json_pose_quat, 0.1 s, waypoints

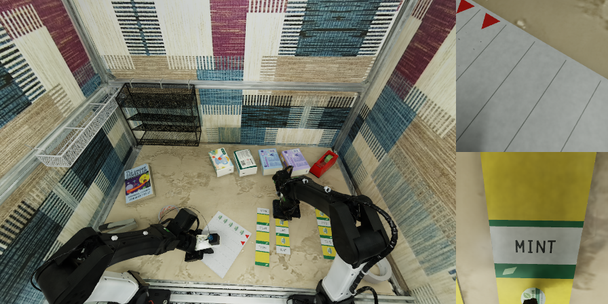R 294 -208 26, 1 0 -100, -9 -100 0, 0. L 159 82 16, 0 -66 -75, -100 0 -1, 0. Camera -102 -1 834, 69 3 -72, 3 -100 -1
{"right": {"position": [0.294, -0.208, 0.026], "rotation": [0.001, -0.999, 0.043, -0.003], "gripper": 0.000}, "left": {"position": [0.159, 0.082, 0.016], "rotation": [0.247, 0.661, -0.662, 0.251], "gripper": 0.000}}

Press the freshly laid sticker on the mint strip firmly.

{"right": {"position": [0.288, -0.210, 0.010], "rotation": [-0.002, -0.999, 0.046, 0.008]}, "left": {"position": [0.156, 0.088, 0.011], "rotation": [0.242, 0.669, -0.661, 0.238]}}
